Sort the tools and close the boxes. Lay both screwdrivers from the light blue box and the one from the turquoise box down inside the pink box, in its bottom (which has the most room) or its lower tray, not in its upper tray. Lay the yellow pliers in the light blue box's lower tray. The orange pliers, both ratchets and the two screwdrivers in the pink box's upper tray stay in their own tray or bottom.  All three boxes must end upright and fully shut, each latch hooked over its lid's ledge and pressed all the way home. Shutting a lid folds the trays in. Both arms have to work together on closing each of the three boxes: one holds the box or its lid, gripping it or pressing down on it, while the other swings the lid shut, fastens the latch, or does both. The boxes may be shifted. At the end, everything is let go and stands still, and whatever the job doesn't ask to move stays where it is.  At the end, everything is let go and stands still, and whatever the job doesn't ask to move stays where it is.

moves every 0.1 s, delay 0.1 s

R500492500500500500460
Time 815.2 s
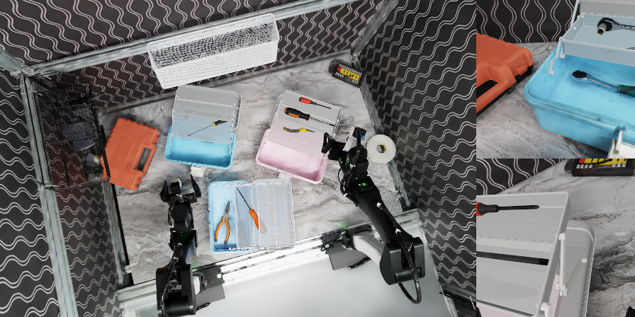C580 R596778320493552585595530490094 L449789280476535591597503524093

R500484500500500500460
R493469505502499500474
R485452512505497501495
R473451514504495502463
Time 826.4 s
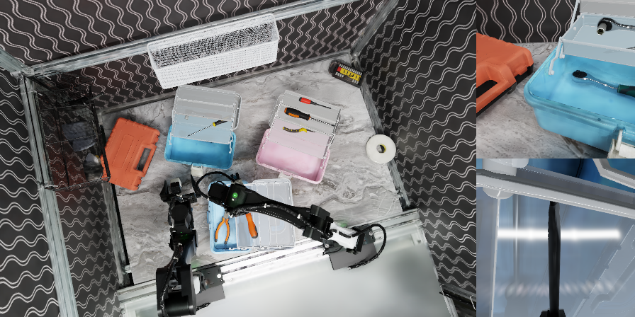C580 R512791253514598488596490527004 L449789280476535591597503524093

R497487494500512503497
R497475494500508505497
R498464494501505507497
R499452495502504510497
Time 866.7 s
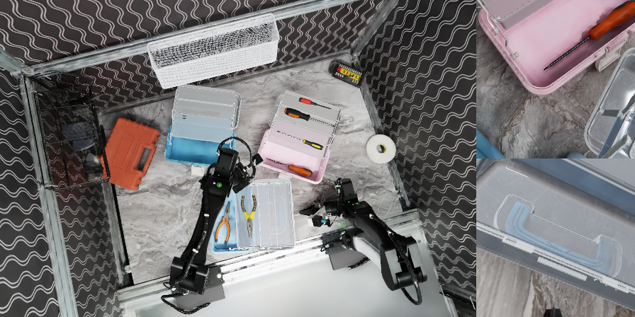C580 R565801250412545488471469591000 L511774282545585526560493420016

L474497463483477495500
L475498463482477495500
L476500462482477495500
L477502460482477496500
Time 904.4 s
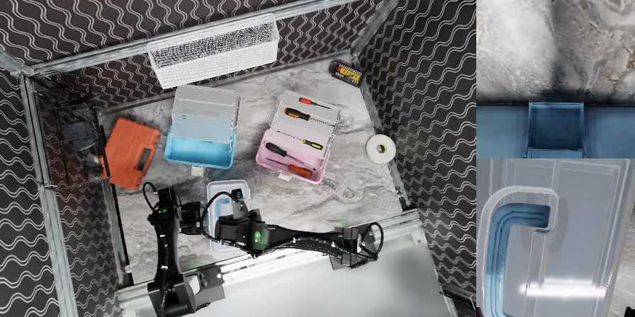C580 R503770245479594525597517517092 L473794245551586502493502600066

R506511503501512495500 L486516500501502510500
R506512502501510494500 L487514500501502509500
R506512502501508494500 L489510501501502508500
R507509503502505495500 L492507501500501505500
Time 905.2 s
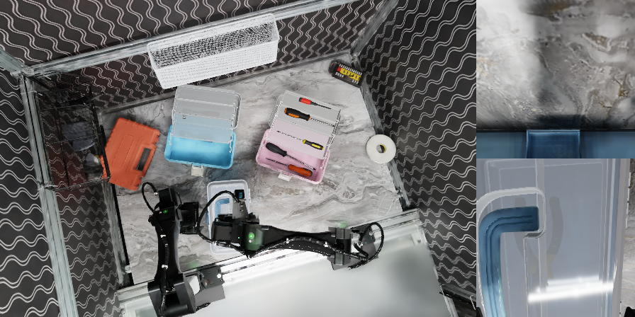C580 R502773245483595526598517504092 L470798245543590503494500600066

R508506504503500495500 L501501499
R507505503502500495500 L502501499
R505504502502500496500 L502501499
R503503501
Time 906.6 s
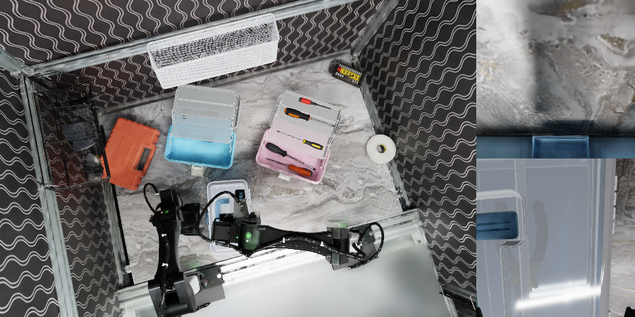C580 R505778245489595528599509505092 L471800243544590501495502600066

R498508501499498504500 L510518506502496500500
R496504501499499505500 L509519509503497500500
R498502501499499504500 L507516510503497501500
R500501500499499503500 L506513510504498501500
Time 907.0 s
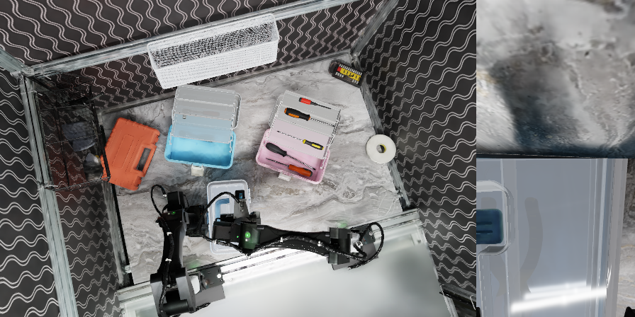C580 R504782245488595529599511507092 L475807242544590500493503600066

R501500500499499502495 L503507510503498501495
R502500500499499501495 L500504508503498501495
R503500500499499501495 L499501507502498501495
R504500500499499500495 L499500506502499501495
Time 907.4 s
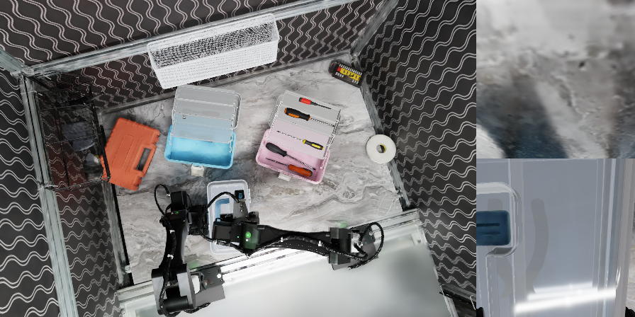C580 R504782246486595529599512507088 L476809243544590502492502600061

R504500500499499500495 L499499505502499500495
R504500499499500499495 L499499504501499500495
R504500499499500499495 L499499503501499500495
R503500499499500499495 L500499503501499500495
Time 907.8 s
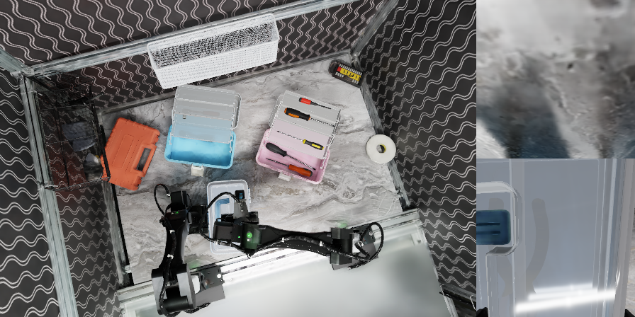C580 R504782246485595529599513508082 L476809243544590503492501600055

R502500499499500499495 L500499502501500500495
R501500499499500500495 L500499502501500500495
R501500499499500500495 L500499501500500500495
R501500499499500500495 L500499501500500500495
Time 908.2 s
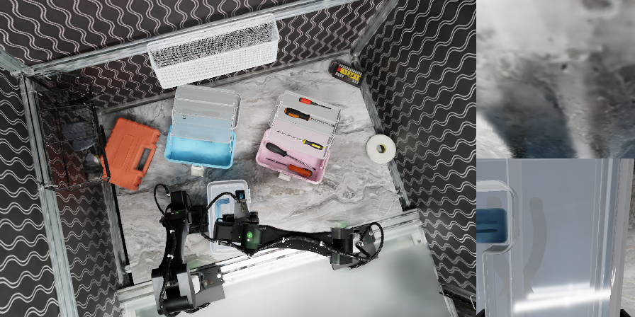C580 R504782245486595529599513508078 L476809244544590504491500600048

R501500499499500500495 L500499500500500500495
R501500499499500500509 L500499499500500500495
L500499499500500500495
L500499499500500500495
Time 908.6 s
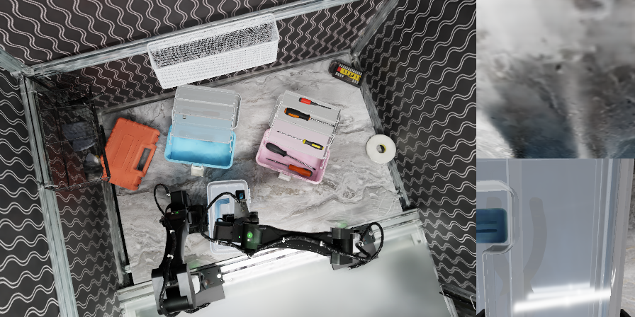C580 R504782245486595529599513508078 L475809244543590504491500600046

L494497499500500500509
L488496498
L483491498
L479486497
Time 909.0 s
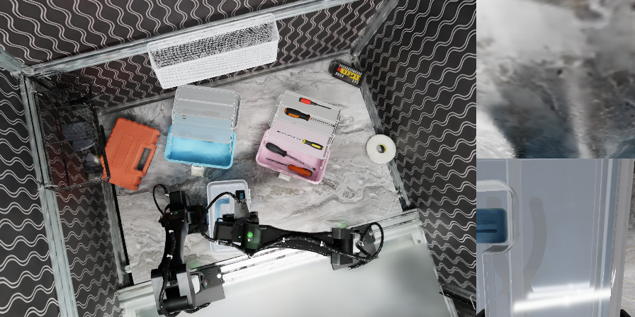C580 R504782245485595528599513508078 L474808244544590504491500600046

L479481497
L482477498
L487473498
L490470498
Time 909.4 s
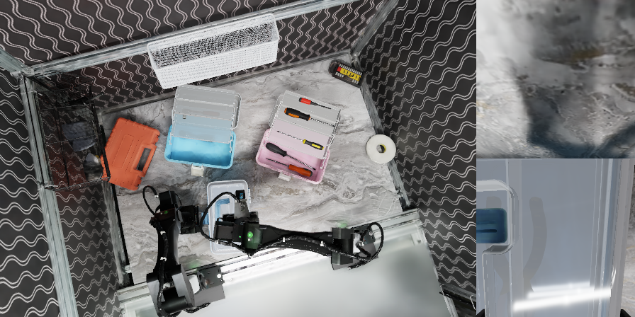C580 R504782245485595528599513508078 L468804243544590503490502599046

L496469499
L500468499
L504470499
L507471499
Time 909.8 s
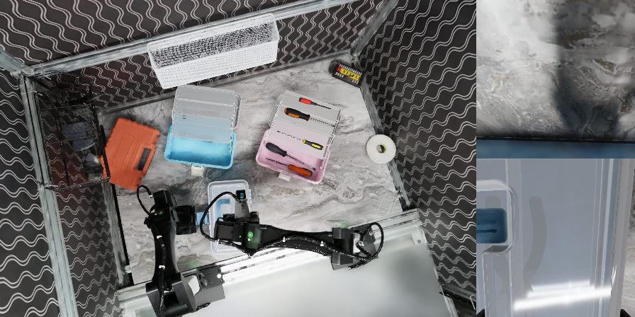C580 R505782245486595528599512507078 L466797243542591503490501600046

R498500500 L510473499
R498500501 L512475500
R498500501 L515477500
R498500501 L516479500
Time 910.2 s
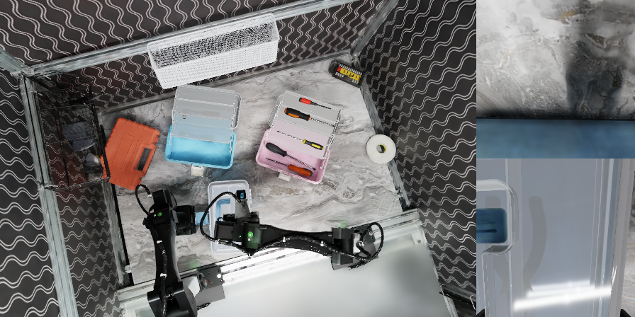C580 R505782245486595527599512507078 L467791244541591503491500600046

R498500501 L518482500
R498500501 L518484500
R498500501 L513487501
R498500501 L510487502
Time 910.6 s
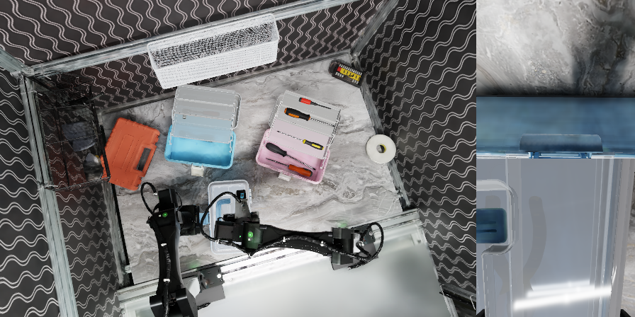C580 R505782245486595527599512507078 L472787243543590503492501600046

R498500501 L506490502
R498500501 L503492502
R498500501 L501494502501499500515
R498500501 L501494502501500500515
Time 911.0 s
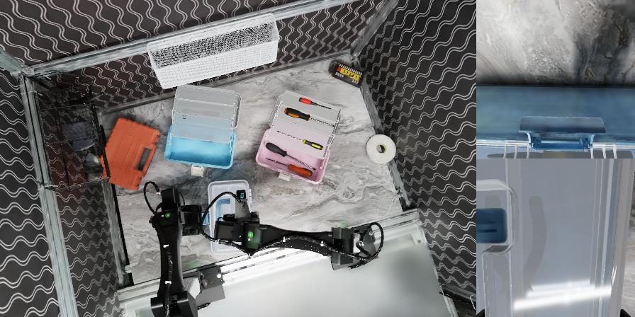C580 R505782245486595527599512507078 L474786244544590503491501600051

R498500501 L500494502501500500509
R498500500 L500495502
L500496501
L501498500
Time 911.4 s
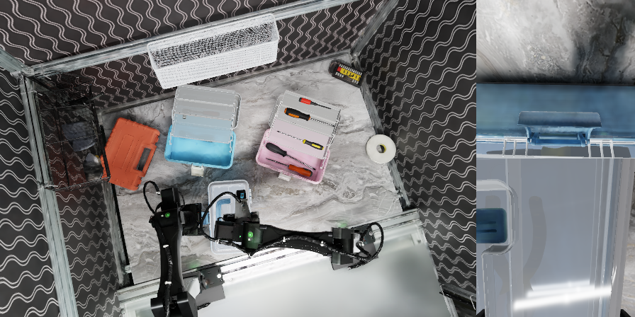C580 R505782245486595527599512507078 L474785244544590503491501600060

L494504500
L488509500
L483514499
L481518498
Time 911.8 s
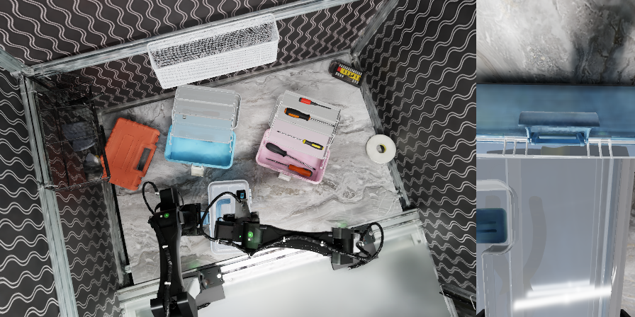C580 R505782245486595527599512507078 L472784244544590504490500599060

L484520497
L487520497
L489518498
L491516498
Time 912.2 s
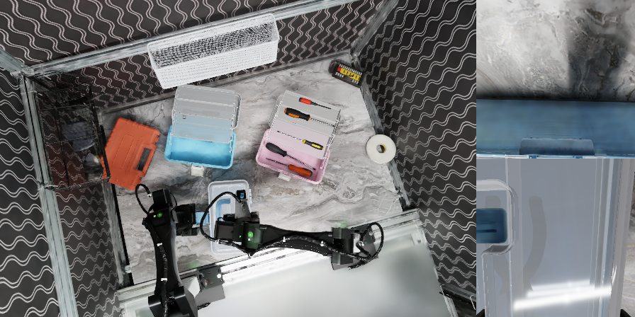C580 R505782245486595527599512507078 L468787244544590504490500599060

L491516497
L491516497
L490517496
L491517496
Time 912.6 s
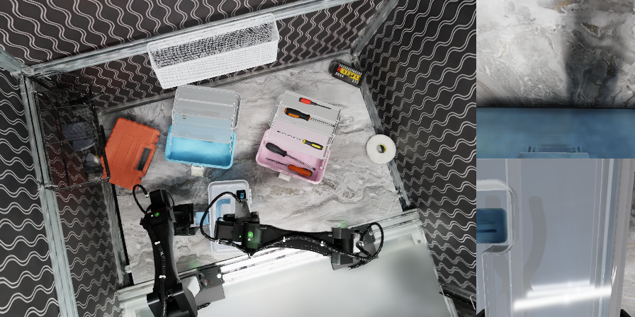C580 R505782245486595527599512507078 L466789244544589505490499600060

L493515496
L495513497
L496511497
L496511496
